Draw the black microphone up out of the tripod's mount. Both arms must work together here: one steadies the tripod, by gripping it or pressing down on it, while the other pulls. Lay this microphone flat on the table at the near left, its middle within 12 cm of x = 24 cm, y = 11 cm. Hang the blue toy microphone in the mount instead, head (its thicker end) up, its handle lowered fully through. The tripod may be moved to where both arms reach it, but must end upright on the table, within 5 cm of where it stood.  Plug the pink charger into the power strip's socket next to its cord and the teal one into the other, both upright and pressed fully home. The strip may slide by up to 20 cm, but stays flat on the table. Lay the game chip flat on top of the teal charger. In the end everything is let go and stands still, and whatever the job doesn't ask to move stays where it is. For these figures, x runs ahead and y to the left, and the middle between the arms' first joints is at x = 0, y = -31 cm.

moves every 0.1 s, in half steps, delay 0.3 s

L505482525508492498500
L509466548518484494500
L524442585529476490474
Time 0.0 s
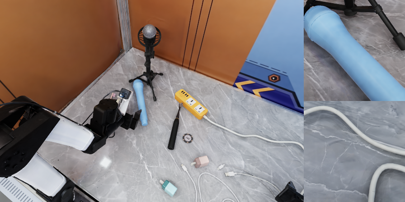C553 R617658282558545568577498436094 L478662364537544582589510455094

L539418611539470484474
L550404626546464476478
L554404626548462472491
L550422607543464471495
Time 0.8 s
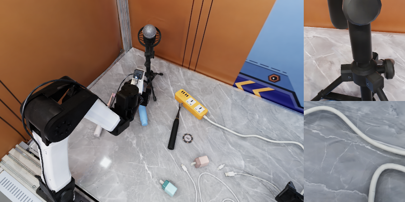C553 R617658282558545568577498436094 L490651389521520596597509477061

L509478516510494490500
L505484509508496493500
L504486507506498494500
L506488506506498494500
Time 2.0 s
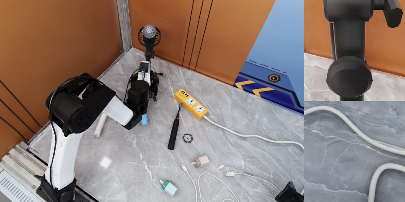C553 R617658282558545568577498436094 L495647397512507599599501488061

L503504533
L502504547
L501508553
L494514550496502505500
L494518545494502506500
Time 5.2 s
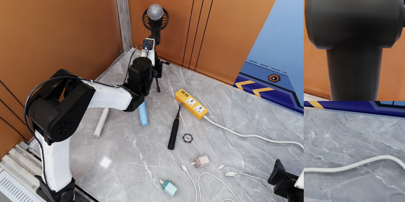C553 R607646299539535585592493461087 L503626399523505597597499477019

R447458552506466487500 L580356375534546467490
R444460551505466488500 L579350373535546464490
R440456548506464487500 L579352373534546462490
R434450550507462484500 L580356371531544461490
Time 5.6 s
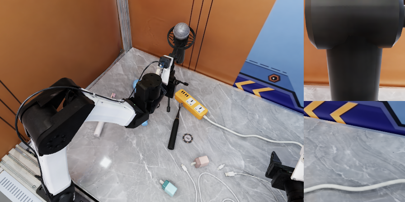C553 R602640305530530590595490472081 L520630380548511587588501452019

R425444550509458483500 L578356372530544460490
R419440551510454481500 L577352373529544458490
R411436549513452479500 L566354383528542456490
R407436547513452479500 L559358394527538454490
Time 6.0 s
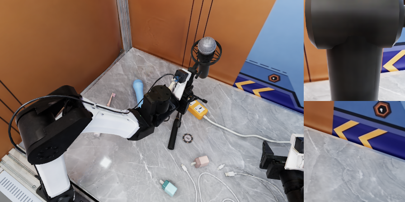C553 R594633313516524596598485487081 L535630362568511573573501432019

R409442539513454479500 L540386426527526454490
R417446532512458481500 L528414452524516454490
R428454523511464482500 L512446477522508455490
R435462519509468483500 L503474489520502458490
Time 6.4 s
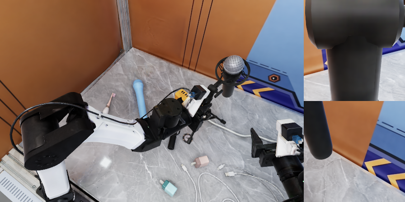C553 R580620321494515599596474509081 L549630342584511554554500416019

R446470515506472487500 L494468494521500460490
R455476514506476490500 L494442494522500457490
R469488511500484493500 L495406496523500452490
R477496509500490496500 L497384495526500448490
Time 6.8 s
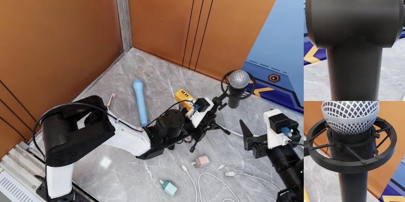C553 R571613323481509598592467521081 L551641340586511551551500414019

R485502506499492498500 L492458493512500477490
R490502506 L488534491499500503490
R491502505 L472602484486500529490
R492500507 L457664478477500552490
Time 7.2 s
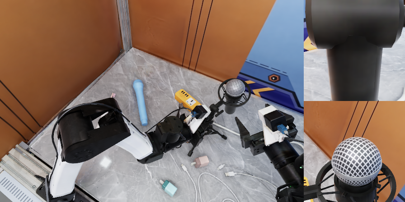C553 R568611324475508597589463526081 L551647340586510551551500414019

R494498506 L457662478477500552490
R495498503 L459656477479500551490
R496500500 L459654477479500551490
L459654477479500551490
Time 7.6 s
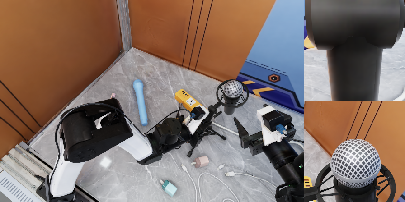C553 R567611325474508596589463528081 L551648340586510551551499414019

L459654477479500551490
L459654477479500551490
L459654477479500551490
L459654477479500551490
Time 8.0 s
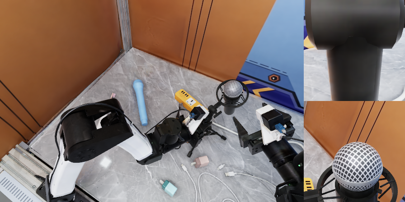C553 R567611325473508596589463528081 L551648340586510551551499414019

R495502524 L459654477479500551490
R489504548 L459654477479500551490
R483508582 L459654477479500551490
R482512601 L459654477479500551490
R485510601500506500500 L459654477479500551490
R490508594500508500500 L459654477479500551490
R495506572500508500500 L459654477479500551490
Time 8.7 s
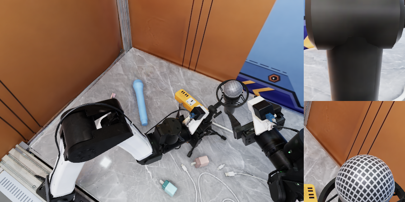C553 R563612334470509595588463531081 L551648340586510551551499414019

R500506556500508500500 L459654477479500551490
R505508529498508501500 L459654477479500551490
R508508514498508501500 L459654477479500551490
R509506504498506501500 L459654477479500551490
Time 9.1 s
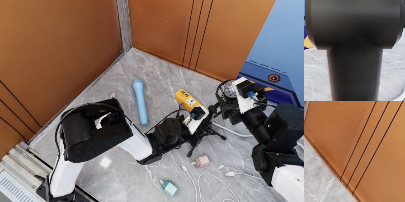C553 R559613349470508595587462531081 L551648340586510551551499414019

R511504503498506501500 L459654477479500551490
R509504504 L459654477479500551490
R509504504 L459654477479500551490
R508502502498504501460 L459654477479500551490
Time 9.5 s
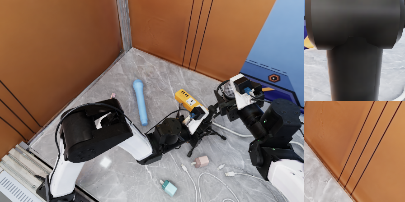C553 R559614351471508595587462530081 L551648340586510551551499414019

R506502503498502501460 L459654477479500551490
R504502502498502501460 L459654477479500551490
R500504500500500500460 L460654479479500551490
R500504500500500500460 L460654479479500551490
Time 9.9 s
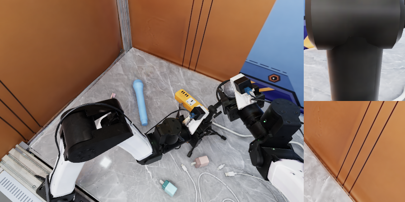C553 R560614351473509596588462529057 L551648340586510551551499414019

R500506500500500500460 L459654477479500551490
R491462496513496499490 L459654477479500551490
R480420493527492498490 L459654477479500551490
R470378485542488497490 L459654477479500551490
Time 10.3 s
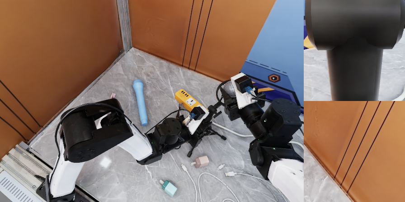C553 R560613352473509596588463528051 L550648340585510551551499414019

R462338478555484496490 L459654477479500551490
R459326473554486497490 L459654477479500551490
R454314469554486497490 L459654477479502551490
R453310467547488498490 L461654476479502551490
R451306464543490498490 L462652478479502551490
R444284456538492499490 L463652475479502551490
R437262446535492501490 L463652475479502551490
R428240440534490503490 L464652477479502551490
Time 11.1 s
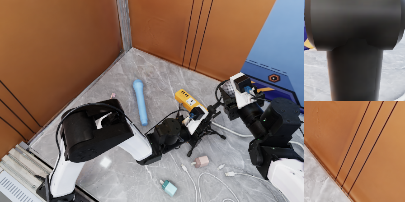C553 R559613352473509596588462529051 L550649340585509552552499414019

R429242437533492504490 L464652477477504552490
R445286441523498503490 L466652473477506552490
R461340449508502502490 L465652472477506552490
R475380457497506502490 L467652471477506552490
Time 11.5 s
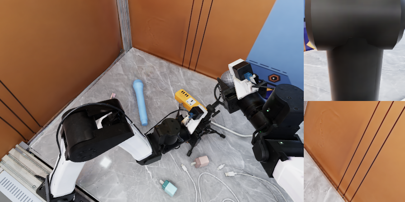C553 R552596349471508595587462530051 L550649341584509553553499415019

R481398460492508502490 L467652471477506552490
R488422463491508501490 L465650472477506552490
R493444467491508501490 L465652472477506552490
R501470474491506501490 L465652472477506552490
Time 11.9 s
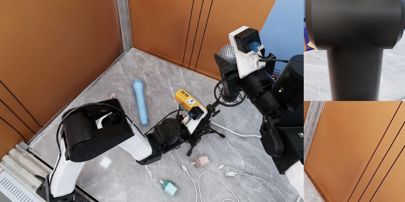C553 R544574345469505595587461530051 L549649341584509553553500415019

R505480481496506500490 L465652472477506552490
R506476483 L465652472477506552490
R503468485505502501490 L465652472477506552490
R501462486510502501490 L465652472477506552490
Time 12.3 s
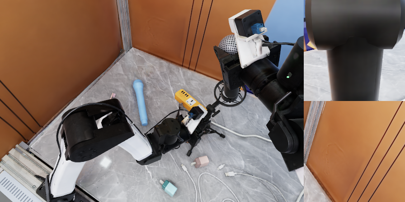C553 R542568342472511595587462531051 L550649341584509553553500415019

R501458486513500502490 L465652472477506552490
R501458486513500502490 L465652472477506552490
R499458487513500502490 L465652472477506552490
R499460487511500503490 L465652472477506552490
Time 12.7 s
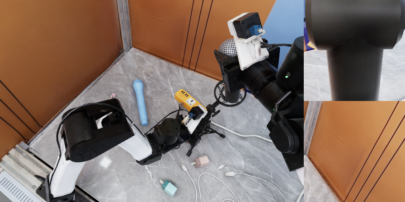C553 R543570342473515595588463531051 L550649341584509553553500415019

R499464487510500501490 L465652472477506552490
R500470488507500500490 L465652472477506552490
R500482493 L465652472477506552490
L465652472477506552490
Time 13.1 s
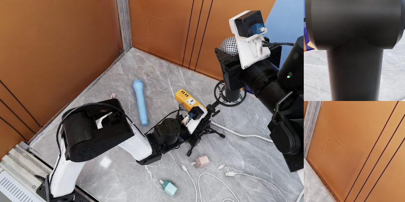C553 R542568341473512595588463530051 L550649341584509553553500415019

R499510503 L465652472477506552490
R500514504 L465652472477506552490
R500514504 L467652471477506552490
R500514504 L465652472477506552490
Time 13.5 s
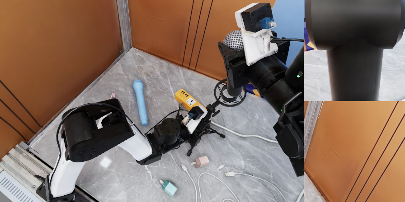C553 R543563340473508596588462528051 L550649341584509553553500415019

R500514504 L465650472477506552490
R500512504 L465652472477506552490
R500512504 L465652472477506552490
R500512504 L465652472477506552490
R500512504 L465652472477506552490
R500512504 L465652472477506552490
R500510504 L467652471477506552490
R500510504 L465652472477506552490
R500508504 L465652472477506552490
R500508504 L465652472477506552490
R500508504 L465652472477506552490
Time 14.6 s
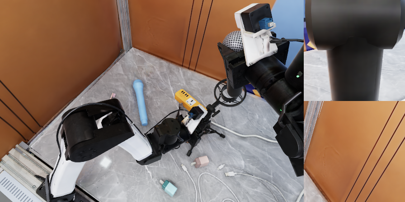C553 R542564340473509596588462528051 L550649341584509553553500415019

R503508494504496486490 L465650472477506552490
R505508481509492472490 L465652472477506552490
R510508464516486452490 L465652472477506552490
R512494445523480436490 L465652472477506552490
R515466426533474425490 L486554480492506518490
R519456417538472418490 L506458490508506486490
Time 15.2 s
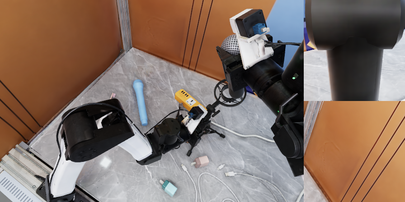C553 R542568340472512595585457530051 L550649341584509553553500415019

R510466418537470416490 L506386490515504473490
R502480423534470418490 L506318490521504460490
R490502443525474428490 L504282491521504460490
R481518460521476437490 L501248490522504457490
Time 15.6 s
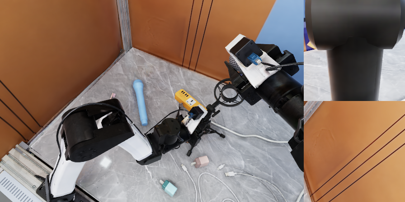C553 R546568332467512594562428531051 L550649341584509553553500415019

R470538480516480452490 L490240510522498455490
R464550493512484461490 L479252528522492455490
R453554506513488470490 L456298560522480457490
R440548516517488477490 L431340596520470463490
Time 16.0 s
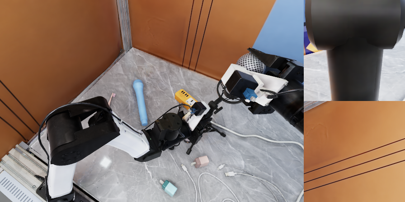C553 R546568326461514591531409527051 L549640340585511552552500415019

R441554525517492481490 L414364619519462466490
R443566533514496485490 L406362626521458465490
R442578531513498486490 L407352623525458463490
R437580527513500486490 L412346620528458461490
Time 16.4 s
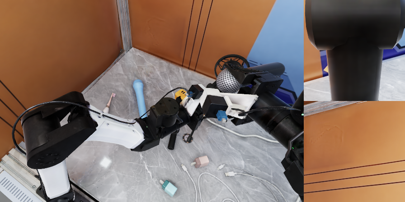C553 R538579327456518588515405527051 L544629349581508558558500419019

R434578517514500485490 L415342621530458460490
R434574513517500486490 L416344622533458460490
R434576506517500486490 L414356623532458463490
R437576502517500486490 L412368623529456467490
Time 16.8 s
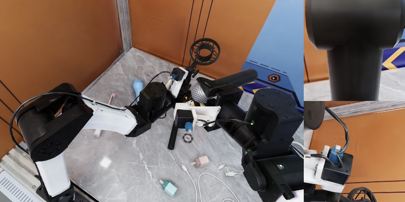C553 R527595331455521587507404527051 L530630369567511574574501433019

R438576492518500487490 L411370621530456469490
R440572484518500487490 L411366621531456470490
R446564478519500489490 L416368611533460469490
R453554479519500489490 L422372601534462471490
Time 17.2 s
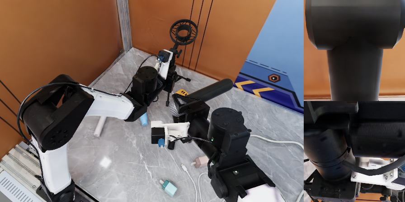C553 R514611330454523586499403526051 L517628389550508586586501449019

R463542480518502492490 L443402570534472471490
R469532483517502493490 L462430545533480474490
R478524485515502494490 L480452521533488474490
R483518487513502495490 L491454512537494472490
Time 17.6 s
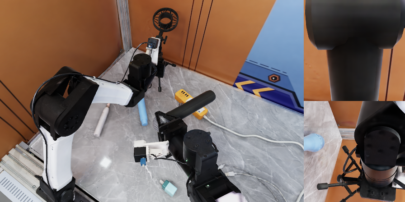C553 R504625326453524585492403523051 L505629407533508594594501467019

R493508492511502498490 L491430508540494470490
R498502497509502499490 L489412504544494468490
R503498501507502500490 L490392503544494468490
L490386503544494468490
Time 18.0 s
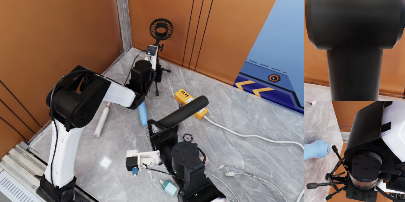C553 R499631323454522586488403519051 L503644411529513595596503471019

L489410504534494476490
R502504496 L490436503524494482490
R501504497 L489460502515494489490
L488486500506494494490
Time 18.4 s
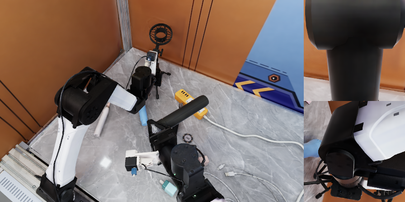C553 R499630323455520587489402516051 L503648411529510595596502471019

L488484500506494494490
L488484500506494494490
L488484500506496494540
L488484500507496496540
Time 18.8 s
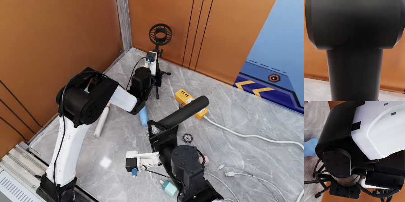C553 R500631323455519587488402516051 L503648411529509595596501471019

L489482502507496496537
L489480502507496496508
L491478501509496495500
L492480502507496496500
